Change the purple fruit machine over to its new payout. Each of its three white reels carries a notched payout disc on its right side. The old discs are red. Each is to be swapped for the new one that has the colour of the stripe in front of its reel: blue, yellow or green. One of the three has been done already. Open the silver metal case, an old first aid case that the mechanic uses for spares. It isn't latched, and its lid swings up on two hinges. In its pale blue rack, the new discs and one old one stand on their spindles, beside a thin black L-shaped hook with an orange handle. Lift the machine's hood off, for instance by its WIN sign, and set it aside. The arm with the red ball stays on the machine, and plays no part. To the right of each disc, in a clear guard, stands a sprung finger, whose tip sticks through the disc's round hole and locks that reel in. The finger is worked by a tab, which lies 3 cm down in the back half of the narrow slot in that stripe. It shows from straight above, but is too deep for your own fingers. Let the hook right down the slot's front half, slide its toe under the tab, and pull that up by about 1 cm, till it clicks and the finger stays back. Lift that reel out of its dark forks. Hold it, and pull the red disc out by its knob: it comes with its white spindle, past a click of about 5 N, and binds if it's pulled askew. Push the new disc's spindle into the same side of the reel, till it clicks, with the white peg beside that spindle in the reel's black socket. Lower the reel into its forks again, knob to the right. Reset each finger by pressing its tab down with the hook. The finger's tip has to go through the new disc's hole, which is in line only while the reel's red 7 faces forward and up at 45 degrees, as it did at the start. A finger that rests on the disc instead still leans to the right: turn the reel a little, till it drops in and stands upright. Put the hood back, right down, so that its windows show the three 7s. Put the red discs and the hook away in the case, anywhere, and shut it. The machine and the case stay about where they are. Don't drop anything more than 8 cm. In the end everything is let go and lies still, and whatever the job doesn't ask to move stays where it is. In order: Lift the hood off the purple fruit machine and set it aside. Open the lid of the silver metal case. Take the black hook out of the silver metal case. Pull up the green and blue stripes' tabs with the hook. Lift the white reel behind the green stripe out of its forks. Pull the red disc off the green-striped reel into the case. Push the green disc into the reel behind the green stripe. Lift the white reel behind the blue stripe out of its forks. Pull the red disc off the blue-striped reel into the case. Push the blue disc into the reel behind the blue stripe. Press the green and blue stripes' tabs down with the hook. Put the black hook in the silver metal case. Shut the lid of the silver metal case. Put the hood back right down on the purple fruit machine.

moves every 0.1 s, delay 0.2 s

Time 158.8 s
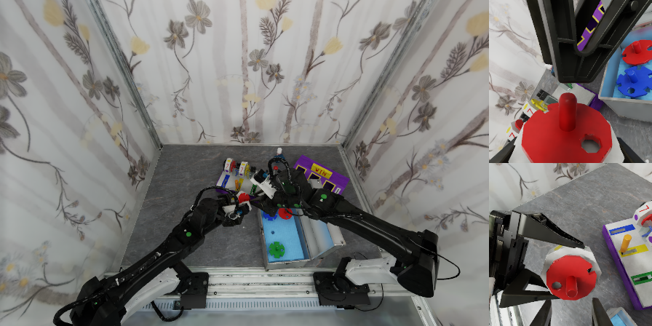C551 R513664336425557533549514586034 L501677339567535565538559429075

hold
hold
R503500500500499499495 L501499500
R505498499500499500495 L501498500500499500490
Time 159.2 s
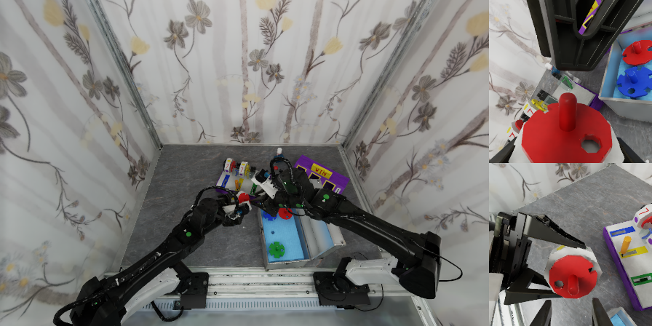C551 R514663335424556533548514586034 L501677339568535565538559429075

R507496498501498500500 L501498499501498500490
R507493497 L502499499
R507494496501497501500 L502500498
R504497497 L501500498
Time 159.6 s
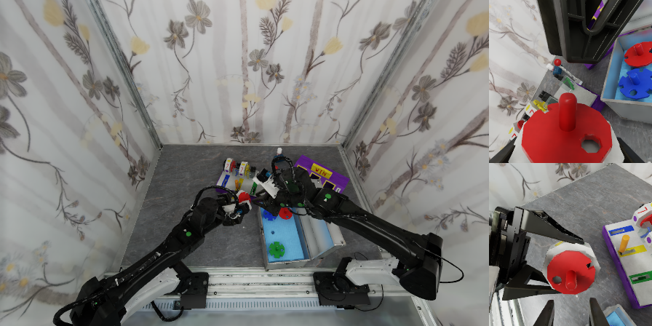C551 R516662335424556533547514587030 L501676340567534566538560430075

R502499498
R500501498
hold
hold
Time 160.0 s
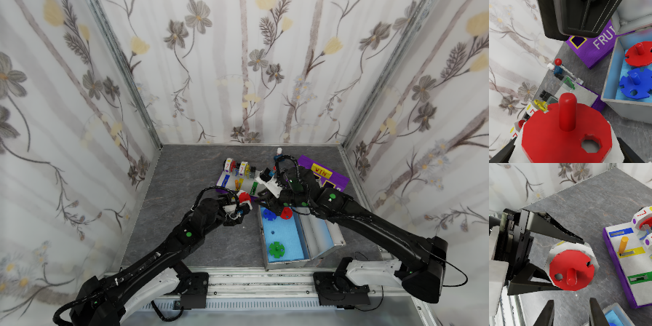C551 R517661335423555532546513588030 L501676340567534566538560430075

hold
hold
hold
hold
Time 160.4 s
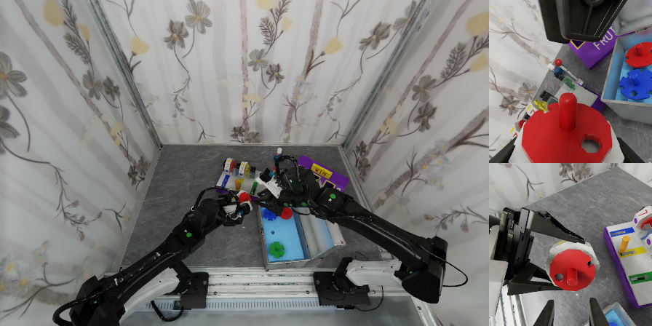C551 R517661334423556531545514588030 L502676339567534566539560430075

hold
R494507503
R488513506
R488513506
R485517507500501501500
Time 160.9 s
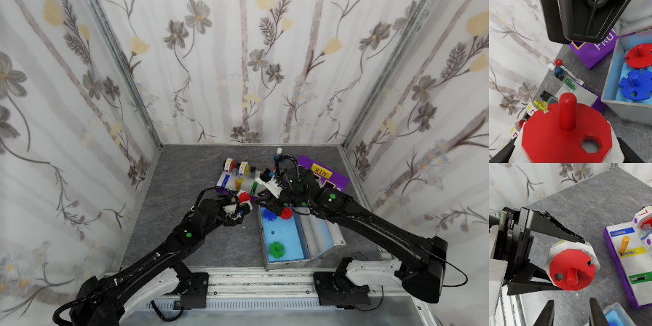C551 R516661335423555531545514588030 L502676339567534567539560430075

R485518507
R484518507
R485517507
R487515507
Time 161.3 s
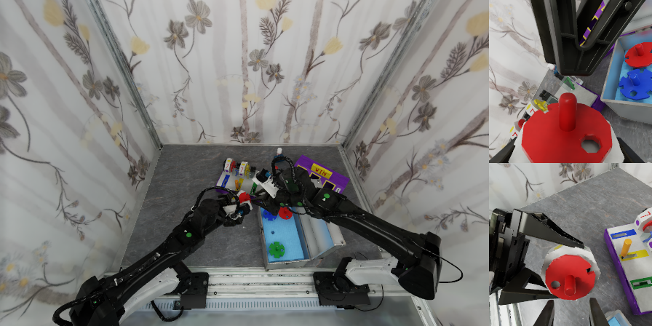C551 R513665336422555531545513589030 L501676339566534566539560430075

R489514505
R489514505
R490515505
R490516505
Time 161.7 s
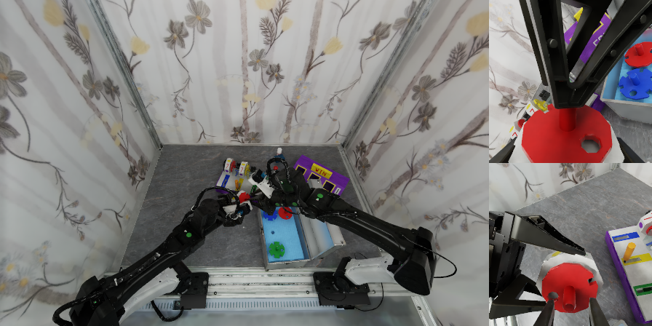C551 R510666338422554531544513589030 L501676339566534566539560430075

R492515504
R493513503
R495511502
R496511502
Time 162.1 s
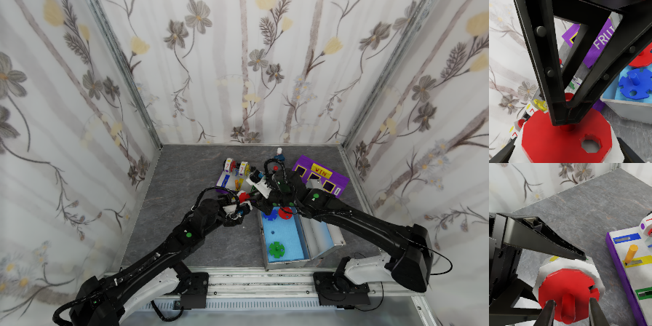C551 R509668339422554531544513589030 L501676339566534566539560430075

R496511501
R496511501
R497510501
R499506502
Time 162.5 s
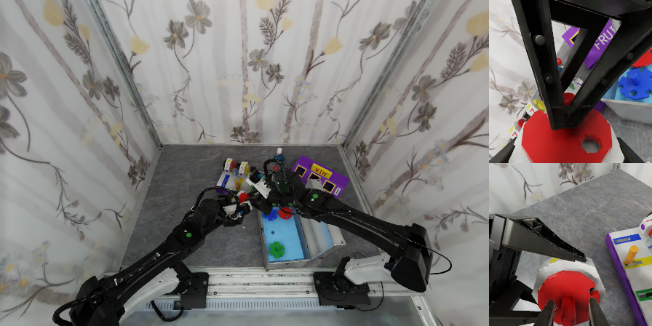C551 R508668339422554531545513588030 L501676339566534566539560430075

R500502501
hold
R500499500501500500470
R500499499501500500470
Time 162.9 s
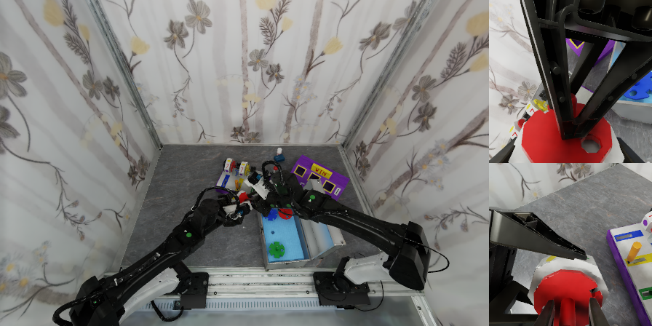C551 R508671339423555532546514588030 L501676339566534566539560430075

R500500500501500500488
R502500502500501500488
R502500501500500500488
R501498501 L499503501500499501490
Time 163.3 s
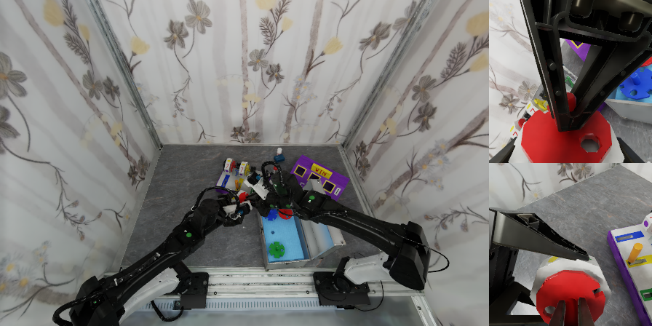C551 R507671338422554532546514588012 L501676339566534567539560430075

R501496500501500501490 L498506501499498502490
R500494500 L496510501498498503490
R500492500502500502490 L494514501497497504490
R500492500 L494514501497497504490
R500490500502500502490 L493516501496497505490
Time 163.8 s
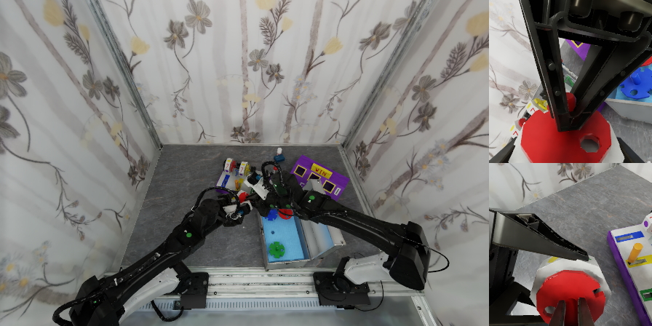C551 R507671338422554532546514588012 L501676339566535567539560430075

R500488501502500503490 L492519501495497506490
R500487501503500503490 L491522501495496507490
R500487501503500503490 L491522501495496507490
R500486501503500504490 L489525501494496507490
R500484502503500504490 L488527501493495508490
R500484501503500504490 L488527501493496508490
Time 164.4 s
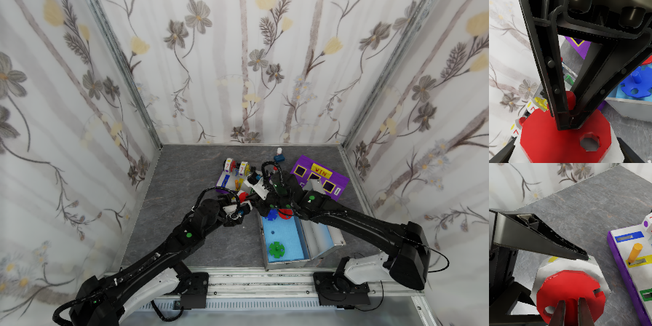C551 R507671338422554532546514588012 L501676339565535567539560431075

R500484501503500504490 L489527500493496508490
R499483500503500504490 L491526499494497508490
R499484501503500504490 L491524499494497507490
R499484501503500504490 L492523499494497507490
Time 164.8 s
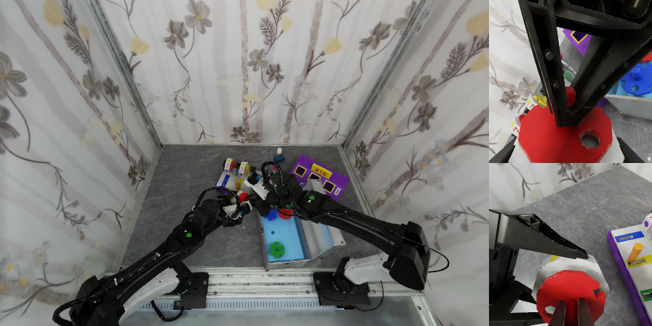C551 R507671338422554532546514588012 L500677340564536568540560431075

R500484501503500504490 L492523499494498506490
R499484501503500504490 L494521498495499505490
R499484501503500504490 L495519498495499505490
R499484501503500504490 L496517498496500504490
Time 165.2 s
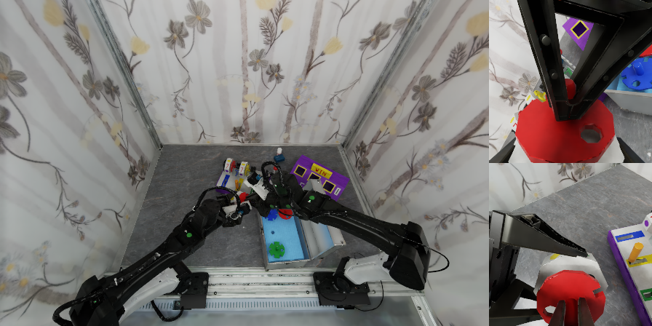C551 R507671338422555532546514588012 L499679340561538569540560431075

R498485501503500504490 L498515497496500503490
R497486502503500504490 L499511497497501502490
R496487502503499504490 L501507496498502501490
R495490503503499504490 L504499497
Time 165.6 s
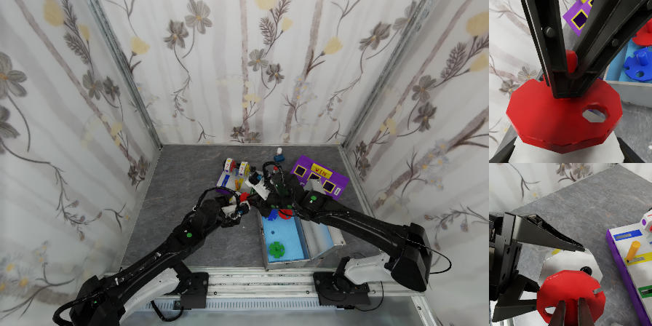C551 R508669338422554533546513588012 L497683340557543570540560431075

R499505500 L506484501504502496490
R501518497496499495490 L507477504507501494490
R502521497495499494490 L506478505507501494490
R503521497495499494490 L506479505506500495490
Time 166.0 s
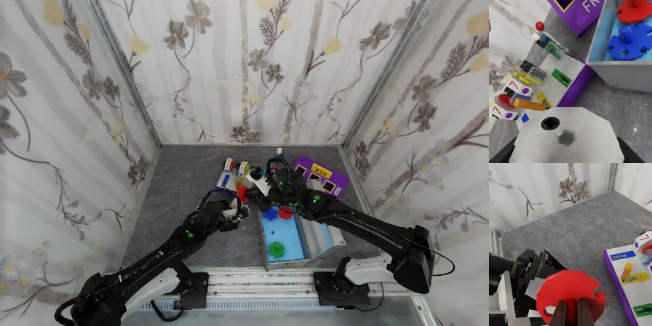C551 R506661340418545536545511589012 L496688338556550566536557426075

R502520497495500494490 L505483504505500496490
R502517498496500495490 L503488503503500497490
R502512499497500496490 L501493503
R502507499 L499497502
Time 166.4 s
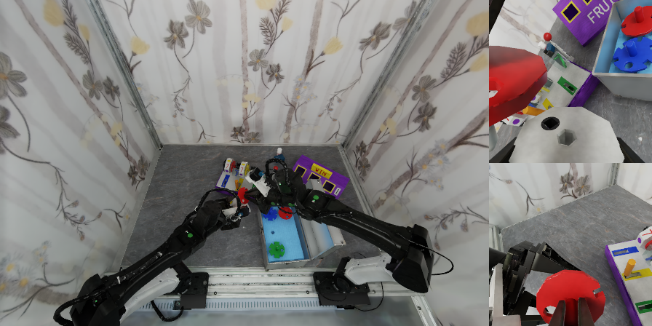C551 R506664339419548534545512588012 L498684339559545567537559428075

R501504499
hold
hold
hold
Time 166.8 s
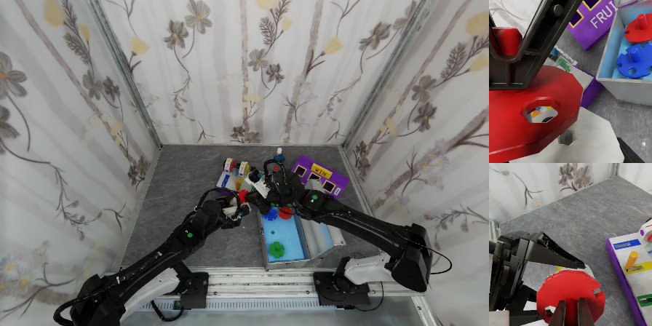C551 R507666339421551533545513588012 L498683340560543568538559429075

R508495497500500499490
R517488494499500497490
R524492491497501491490
R528492488496501487490
R527495487495500483490
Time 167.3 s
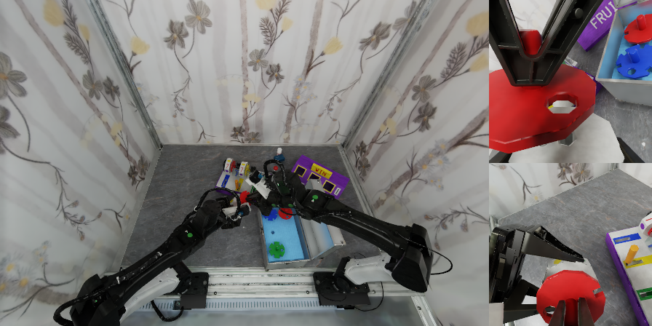C551 R509668338423555532546514588012 L498683339560543568538559429075

R528502488494501480490
R529510488493501477490 L499500501501501499490
R529517488491501475490 L498498501502502498490
R529521486490501474490 L498497502503503496490
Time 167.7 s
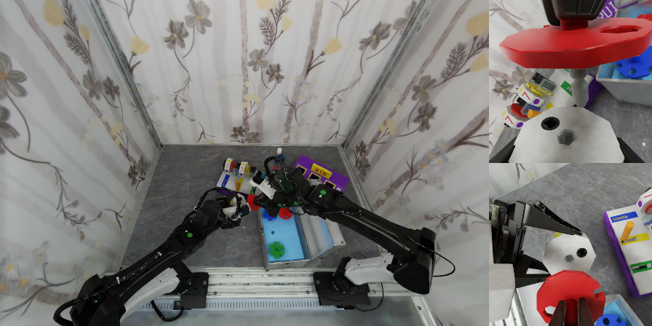C551 R516667334432567528548512587012 L498683340560543568538559429075

R530521485490501473490 L499497502504504495490
R531519483491501474490 L499500501504504495490
R529517481492501474490 L499504500504505495490
R529516479492501474490 L501505498502504497490
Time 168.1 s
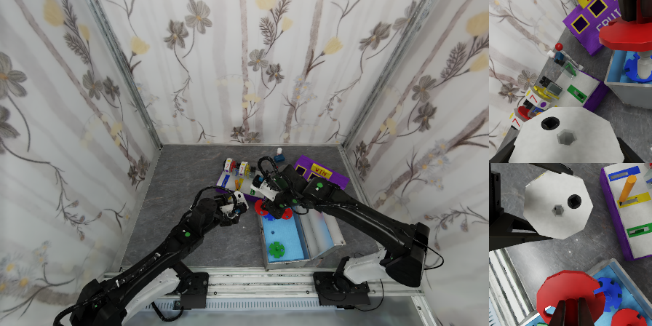C551 R523673332450584521552510585012 L497680341562538569540560431075

R529515480491501474490 L502505497501504498490
R527517482493502477490 L503505497501503499490
R525520484494502481490 L502506497
R519514487497502487490 L500508498
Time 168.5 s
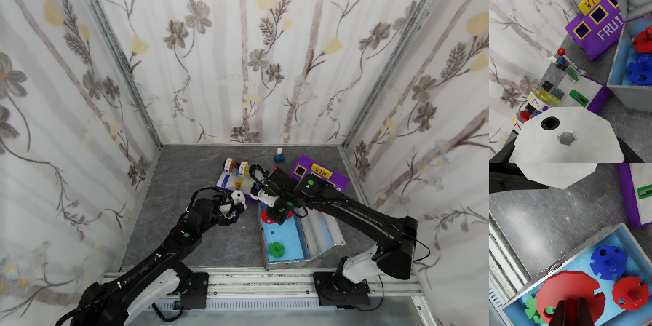C551 R529679326471595512553505585012 L496679342565534568540560431075

R515517491499502492490 L500508498
R512518494500502495490 L500505499
R509518496501502497490
R505509498503501500490
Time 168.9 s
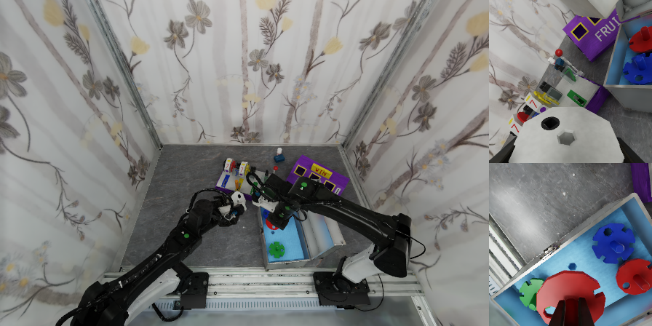C551 R534686322484598507554503584012 L497681341566534567539560431075

R501502500504501503490
R501500500505501503490
R501500500504501503490
R501502500504501502490
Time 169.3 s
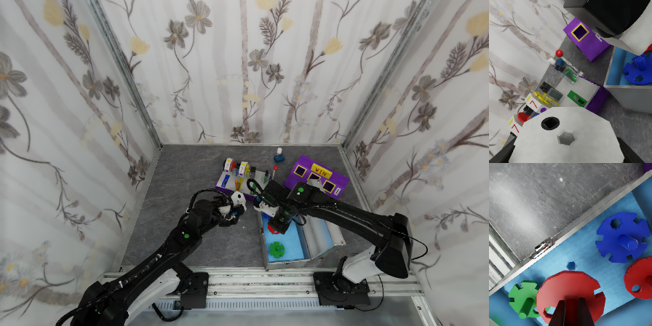C551 R535691322485599508555502584012 L497681341566533567540561431075

R501503500503501502490
R501501500503501502490
R501498500503501502490
R501495500503501502490
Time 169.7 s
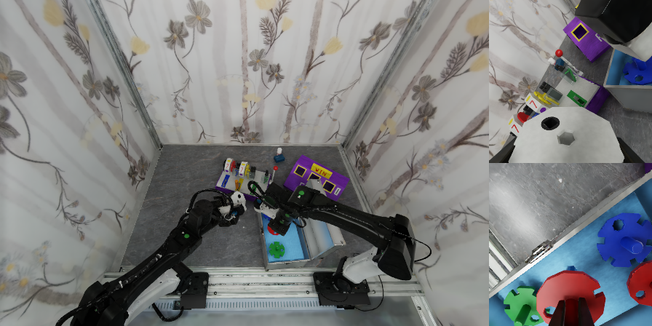C551 R535694322484598508555502584012 L497681341566533567539561431075

R501494500503501502490
R502494499
R502494499
R502494499
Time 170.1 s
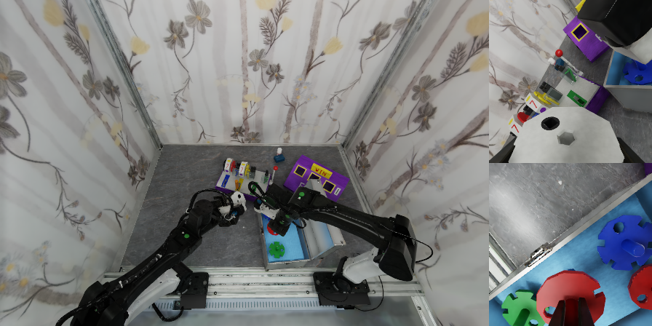C551 R535694322482598509555502584012 L497681341566533567539561431075

R502495499
R502497499
R502499499
R502500499
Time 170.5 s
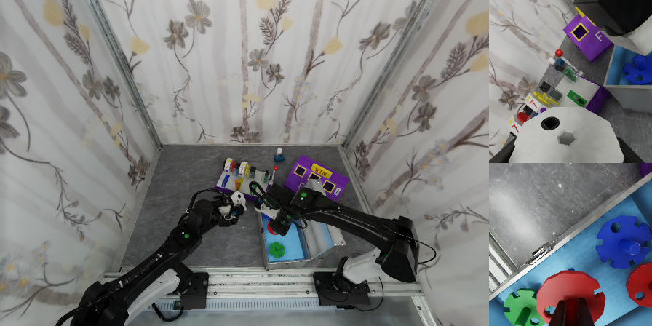C551 R535693322481597512555501583012 L497681341566533567539561431075

R502501499
R502501499
R502503499499499498490
R501506499498500497490
R501509500498500496490
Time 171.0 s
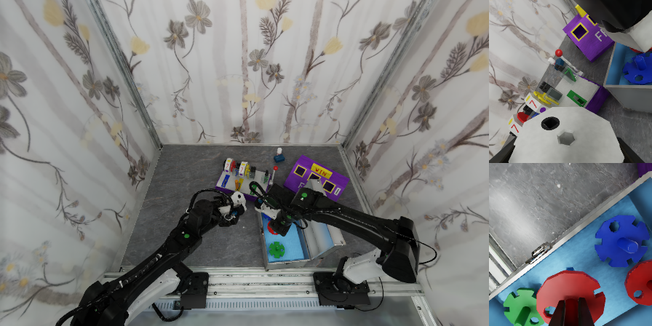C551 R535693322481598512556501583012 L497681341566533567539560431075

R500511501497500496490
R499513501497500496490
R498514502496500495490
R498514502497500496490
